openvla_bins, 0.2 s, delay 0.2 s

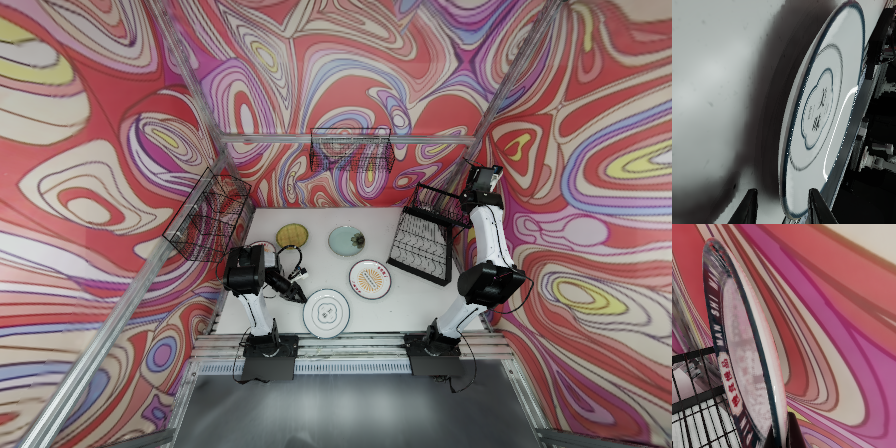R 578 -102 760, 76 -9 64, 59 49 -64, 5. L -142 329 844, 74 64 19, 50 -35 -79, 30. Camera 892, 0 -64 -77

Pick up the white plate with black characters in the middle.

127 136 136 127 127 127 0 130 130 128 127 128 128 84
